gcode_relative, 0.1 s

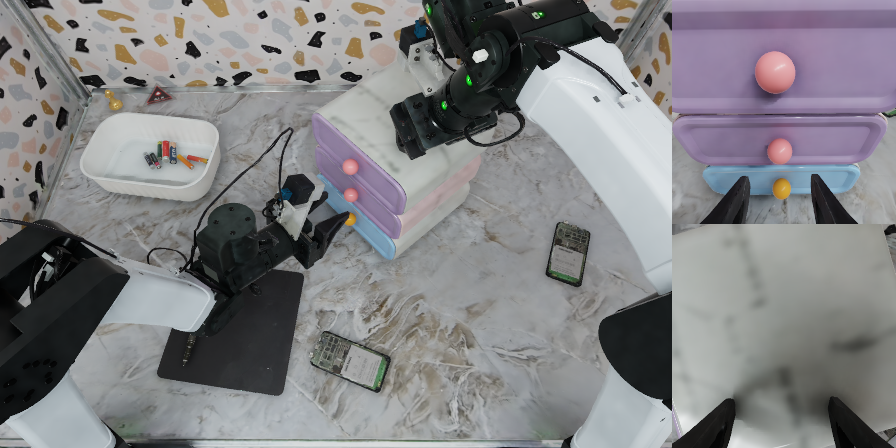R 410 -110 242, 38 19 -91, 44 -90 0, 66. L 363 20 123, 67 -72 -17, -74 -68 -1, 45. Camera 7 -5 697, 50 3 -87, 3 -100 -2

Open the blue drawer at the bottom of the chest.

T1 G91 G1 X0.0 Y0.6 Z0.0 A0.0 B0.0 C0.0 S65.7
T2 G91 G1 X-0.2 Y0.3 Z-20.2 A0.6 B0.7 C0.1 S43.9
